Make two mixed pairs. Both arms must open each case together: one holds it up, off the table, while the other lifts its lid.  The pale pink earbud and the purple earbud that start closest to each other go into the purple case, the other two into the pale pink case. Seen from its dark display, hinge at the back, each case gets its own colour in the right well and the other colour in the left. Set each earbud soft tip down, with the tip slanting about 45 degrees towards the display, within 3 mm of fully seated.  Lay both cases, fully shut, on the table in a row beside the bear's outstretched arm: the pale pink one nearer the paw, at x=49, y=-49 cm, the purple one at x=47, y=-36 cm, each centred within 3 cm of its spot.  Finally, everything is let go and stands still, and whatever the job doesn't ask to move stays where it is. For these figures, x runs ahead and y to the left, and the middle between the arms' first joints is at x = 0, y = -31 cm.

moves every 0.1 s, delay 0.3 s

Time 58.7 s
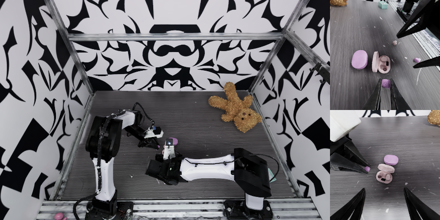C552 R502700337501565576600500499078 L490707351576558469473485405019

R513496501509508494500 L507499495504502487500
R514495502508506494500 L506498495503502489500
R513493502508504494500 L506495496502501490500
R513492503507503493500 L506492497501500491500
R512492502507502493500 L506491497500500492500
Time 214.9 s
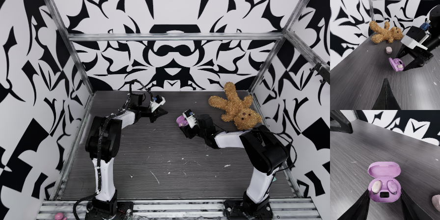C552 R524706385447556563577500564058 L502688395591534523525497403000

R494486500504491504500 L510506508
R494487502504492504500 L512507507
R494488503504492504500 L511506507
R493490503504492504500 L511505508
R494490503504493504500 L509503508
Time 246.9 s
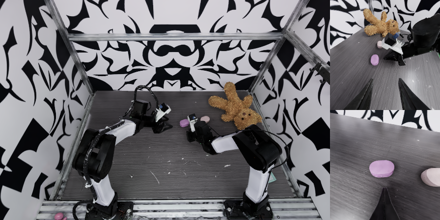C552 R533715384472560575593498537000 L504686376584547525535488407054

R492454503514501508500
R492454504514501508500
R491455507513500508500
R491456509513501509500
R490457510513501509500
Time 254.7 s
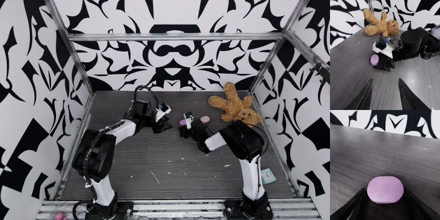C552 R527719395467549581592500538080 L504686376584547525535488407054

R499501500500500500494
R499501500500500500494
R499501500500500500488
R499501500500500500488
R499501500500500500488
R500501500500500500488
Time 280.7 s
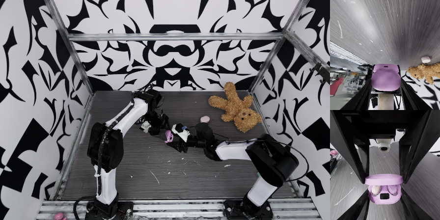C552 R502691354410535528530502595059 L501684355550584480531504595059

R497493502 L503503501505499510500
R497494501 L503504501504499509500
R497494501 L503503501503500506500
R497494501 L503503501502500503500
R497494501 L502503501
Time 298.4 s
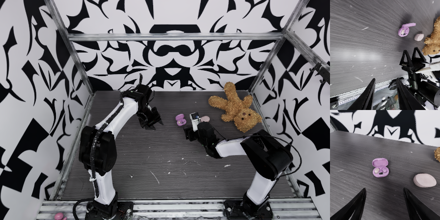C552 R533704383469549581593499536075 L490682367547588503582455536045

L512492523526523487493
L512492524527522487500
L512492524528522487494
L512492524528522488500
L512491524529521488494
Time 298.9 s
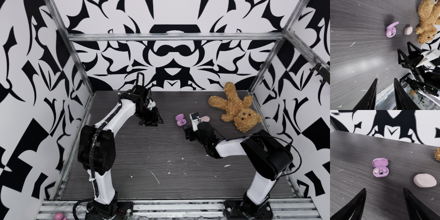C552 R533704383469549581593499536075 L491683372559581508581441500034

L512491525529521488500
L512494525529521488494
L512494525530520488500
L512497525530520489494
L511500524529519490495
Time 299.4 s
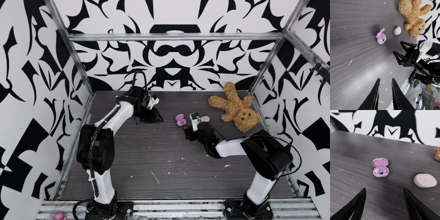C552 R532704383468549581593499537075 L493683377568572513571439467025

R494508507500498500500 L511499525530519490494
R488517514500495500500 L511500525530518490500
R483525520500494500500 L511501524531518490494
R480527526502494501500 L510500524531517490495
R482520529503496502505 L510499523532517490495
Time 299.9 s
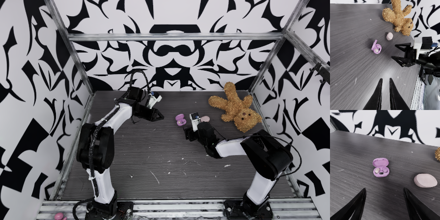C552 R532705383468549581593500537075 L494683382576562518557448437016

R484512530505497502505 L509498522530515491500
R488506526505498502500 L508497519526513492500
R490505523505499502500 L508497518526512492500
R492506520504500502500 L508498517525511492500
R493507519503500502500 L507500516523511493500
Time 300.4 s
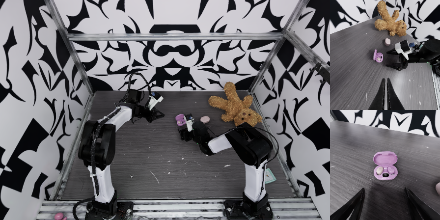C552 R526716389464553577590500543080 L496685388583552521543466416007

R495505517503500501500 L506502515520509494495
R496503515503500501500 L505503514518508494495
R497502514503501501500 L505504512517507494500
R497503514503501501500 L505506511516507494500
R497504513 L504506511515507494500
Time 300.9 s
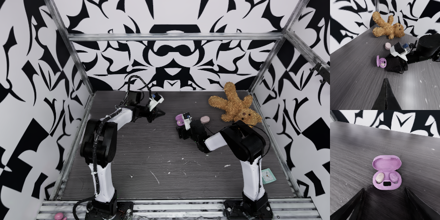C552 R524718392463551577590500544080 L497685391586545523535481408001

R498504512 L504503510513506495500
R499503511 L503500508510505496500
R499501510503501501500 L503498506508505496500
R499501510503500501500 L503498506507504496500
R499501510503500501500 L503499506506504496500
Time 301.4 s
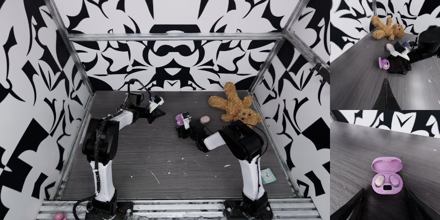C552 R523719394463551577590500544080 L498688393588540525530492405000

R499501510 L503499506506504496500
R499501510 L503499505506504496500
R499502509 L503499505506504496500
R499502509 L503499506505503496500
R499502510 L502500506505503496500
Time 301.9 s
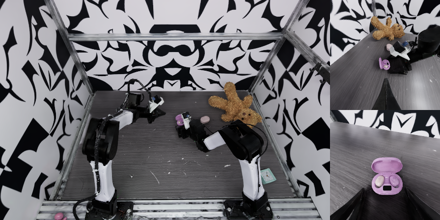C552 R523719394462551577590500544080 L498688393588540525530494405000

R499502509 L502500505505503496500
R499502509 L502500505505503496500
R499502509 L502500505505503496500
R499502509 L503500505505503496500
R499502509 L502500505505503496500
R499501508 L502500505504503496500
R500501505 L502500505504503496500
R500501502 L502500505504503496500
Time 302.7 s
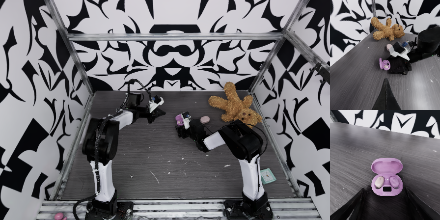C552 R523719395462550578590500544080 L498688393589539525529495405000

L502500505504503496500
L502500505504503496500
L502500505504503496500
L502500505504503497500
L502498504503502498500
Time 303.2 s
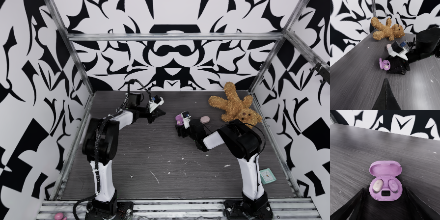C552 R523719396462549579590500544080 L498688393589539525529495405000

L502495503503502498500
L502493503504501499500
L502493503504501499500
L501494504503501499500
L501495503503501499500
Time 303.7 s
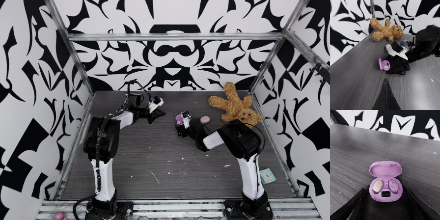C552 R523719397462548579590500544080 L498689393590537523527495404000

L501495503503500499500
L501495504
L501496503
L501497503
L501497502
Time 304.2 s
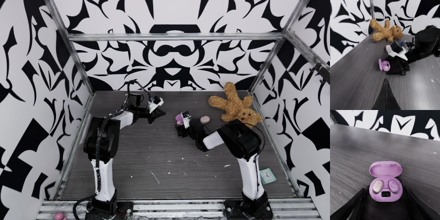C552 R523719397462548579590500544080 L498689394590536523527496404000

L501497502
R502501499 L501497502
R503501497 L500498502
R503501497 L501498502
R502501497 L501497502
R501501497 L500498502
R501501496 L501498502
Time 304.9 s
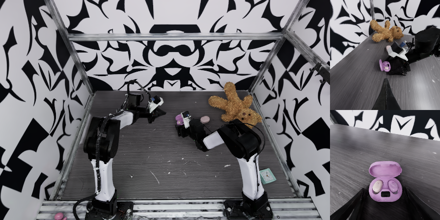C552 R523719397462548579590500544080 L498688394591535524527496404000

R501501496499500500494 L501498502
R501501497499500500494 L501498502
R501501497499500500488 L500498502
R501501497499500500488 L500498502
R501501496499500500488 L500498502
R501501497499500500488 L501498501
R501501497499500500488 L501498501
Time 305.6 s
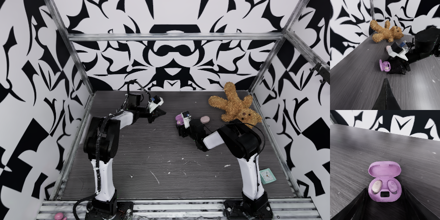C552 R523719397462548579590500544071 L498688394591535524527497404000

R501501497499500500488 L500498501
R501501496499500500494 L500498501
R501501496499500500494 L501498501
R501501496499500500494 L500498501
R501501497499500500504 L500498501
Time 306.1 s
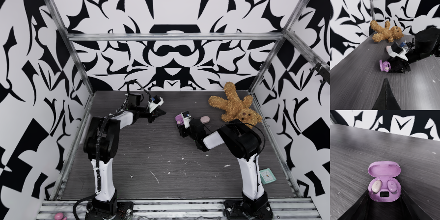C552 R523719397462548579590500544058 L498688394591535524527497404000

R500486498500500500500 L501498501
R500471499 L501498501
R499462499501500501500 L500498501
R499455494500494500500 L500498501
R498452489500487500500 L500498501
R498458484499481500500 L500498501
R498467479499478499500 L500498501
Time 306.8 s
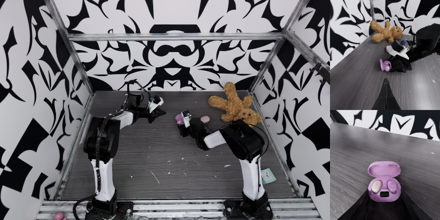C552 R523716396462550578590499544058 L498688394591535524527497404000

R496478477499478499500 L510500504
R494484477499480499500 L518500506
R494485479500482500500 L524501508
R495483483502485501500 L525500509
R496482488502489502500 L518498509
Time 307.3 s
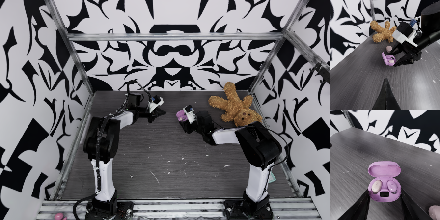C552 R524705393449551569580500560058 L499688394591535524527497404000

R496484490503491502500 L512499510502498501500
R496485490503492502500 L509502510502497502500
R497486491504492502500 L509504510502497502500
R498486491504493502500 L511505508501498502500
R498484493504493503500 L511504508
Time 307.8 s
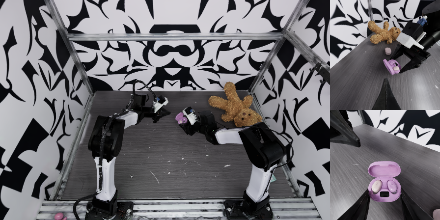C552 R524704389440553560571501570058 L505689395591534522525496403000

R497483493505493503500 L511503509502498501500
R496482495505493503500 L509502509502497501500
R497482496505495503500 L508500508502497501500
R497481497505496503500 L506498507503498501500
R497481498505497503500 L505497507503498501500
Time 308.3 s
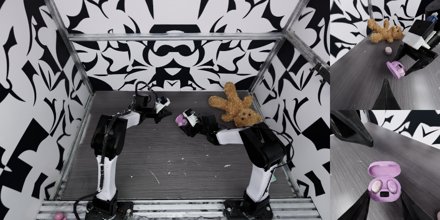C552 R524706386436553556567502575058 L507692396591535522525495403000

R497482499505498503500 L504498507502498501500
R498482499505498502500 L504498506502498501500
R498482499505498502500 L504498506502498501500
R498482499505498502500 L504498506502498501500
R498482499505499503500 L504498506502498501500
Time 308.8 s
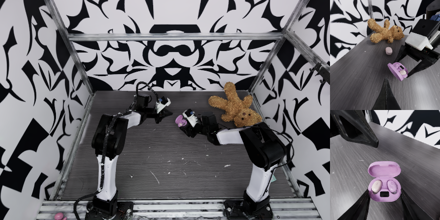C552 R523706385434553554565502576058 L508693396591534522525496403000

R498482499505499503500 L504498506502498501500
R498482499505499503500 L504499505
R498481500505499503500 L503499504
R497480500505499503500 L503499504
R497481500505499503500 L503499504
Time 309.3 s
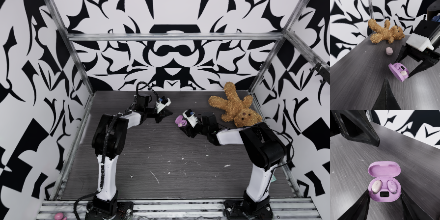C552 R523706385434553554564502576058 L508692397591534523526496403000

R497481500504499503500 L503499504
R498481500505499503500 L503499504
R498481500505499503500 L503499504
R497481500505499503500 L503499504
R498481500505499503500 L503499503
R498481500504499503500 L502499502
R498481500504499503500
R498481500504499503500
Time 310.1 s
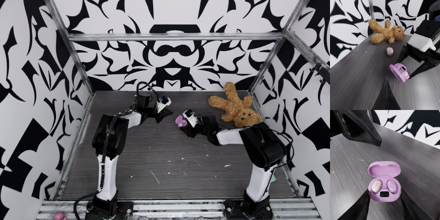C552 R523706385434553554564502576058 L509692397591535524526497404000

R498481500505499503500
R497481500505499503500
R498483500504499502500
R498486500503499502500
R498487499503499502500
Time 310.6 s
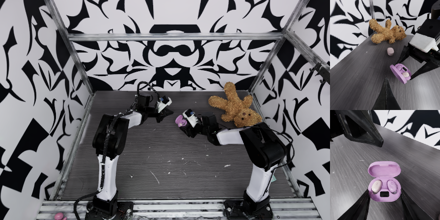C552 R523705385434552554564502576058 L509692398590535525527498404000

R498487499503499502500
R498487499503499502500
R498487499503499502500
R498487500503499502500
R498488500503499502500
R499493500
R499497500
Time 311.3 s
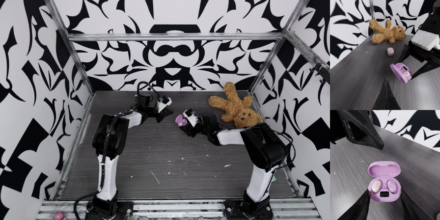C552 R523704385434551555564501577058 L509692398590535525527498404000

R499498500
R499497500
R500498500 L508499493
R500498500 L516498486
R499498500 L522497480
R499498500 L523496476
R500498500 L519492480
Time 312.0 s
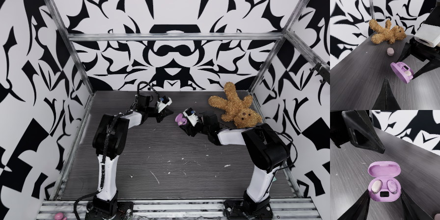C552 R523702385433549555564501577058 L510692397591535525527498404000

R499497500 L515487484502497500500
R499497501 L514488486503498499500
R498495501 L515493483
R498495501 L512495485
R498495501 L507495488
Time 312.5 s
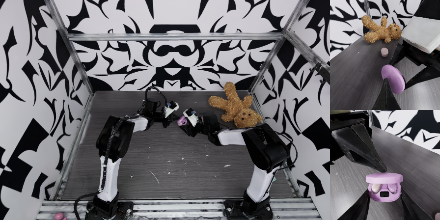C552 R523702385433550555564501577058 L518695391590537524527496404000

R498494502 L500494493
R497493502 L497495495
R497493502 L488488488
R497494502 L480480481
R500497507501507500500 L472474475
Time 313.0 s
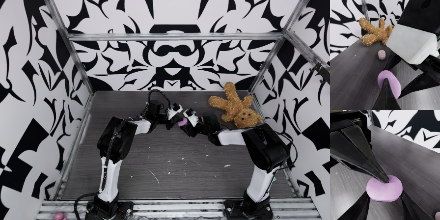C552 R524703385433550555564501577058 L523695388591535523526497403000

R502500512500514499500 L470468475
R505504517499521498500 L476474483502500500540
R505506519499525498500 L485485487501501500540
R506508521500528499500 L493496489499502501539
R508511524502529500500 L495501488498502501516
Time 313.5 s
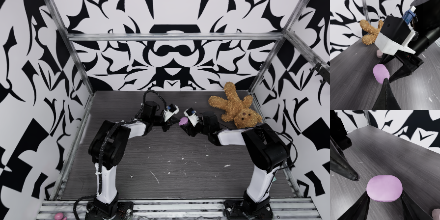C552 R525703386437551559569501573058 L517689382590535525528497404008

R509520526503529501500 L496499489499502501508
R509527526504529502500 L496498490
R507533521504522502500 L496497491
R504534516504515502500 L496497491
R502525513505510502500 L496497491
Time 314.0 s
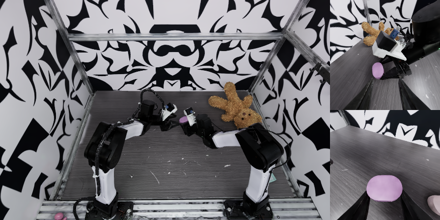C552 R526706390455552572585500553058 L515687382590535526528498404054

R500517511505507502500 L496497491
R498507509505505502500 L496497491
R497503507504503502500 L496497491
R497504505502503501500 L496496492
R497506504 L497494495
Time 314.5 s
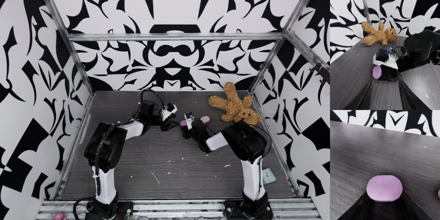C552 R528719394467551579592499538058 L515688382590535525528498404054

R498508503500502500518 L498494498
R498508503500502500518 L499498500
R498508503500502500513
R498508503
R498509502
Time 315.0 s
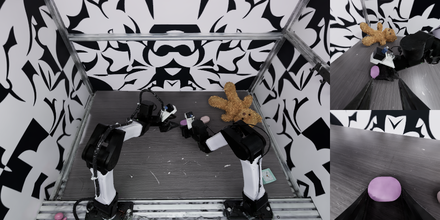C552 R528718395467549581593499538069 L514686379590535524526498404054

R498509502
R498509502
R498509502
R499500499
R501490495
R504479487
R508472481
R509471480
R508477481
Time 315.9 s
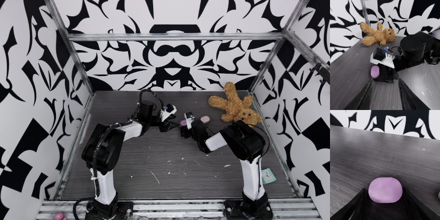C552 R528718395468549581593500537076 L514686379590535524526498404054

R509488481
R509495480497501497500
R509496482497501498500
R507494486498501498500
R507494487
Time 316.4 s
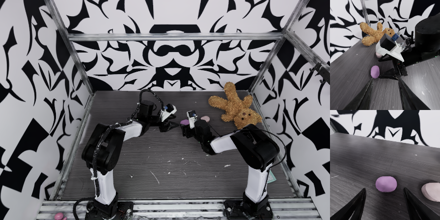C552 R529707389467546582593500537076 L514686379590535524526498404054

R507495488
R507495487
R507496487498501498500
R506497489
R505499491
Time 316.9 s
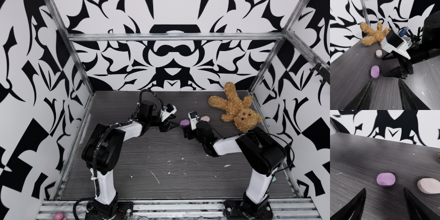C552 R531705386467547582593500537076 L514686379590535524526498404054

R504501493
R504502493498501498500
R504502494
R504502494
R504501494
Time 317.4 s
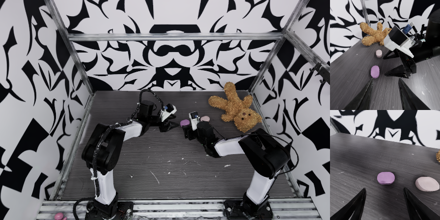C552 R531703384467547582593500537076 L514686379590535524526498404054

R504501494
R504501494
R504501494
R504501494
R504501495
R503500497
R502501498
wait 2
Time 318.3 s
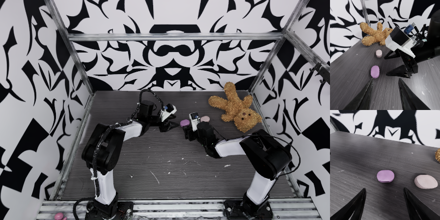C552 R532704383468548582593499537076 L514686379590535524526498404054

hold
hold
hold
hold
hold
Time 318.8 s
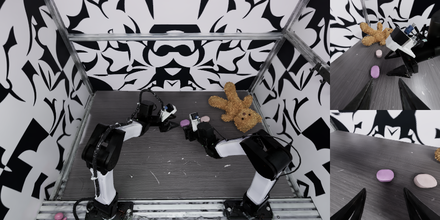C552 R532704383469549581593499537076 L514686379590535524526498404054

hold
hold
hold
hold
hold
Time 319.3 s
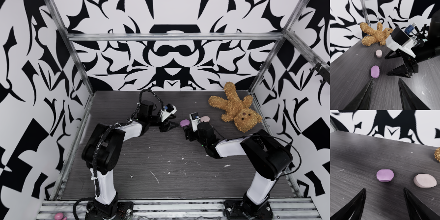C552 R532704383469549582593499536076 L514686379590535524526498404054

hold
hold
hold
hold
hold
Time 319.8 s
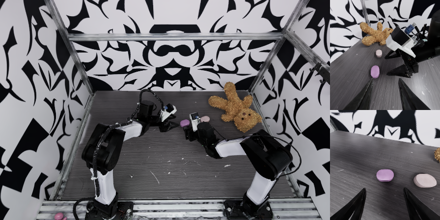C552 R532704383469549582593499536076 L514686379590535524526498404054

done
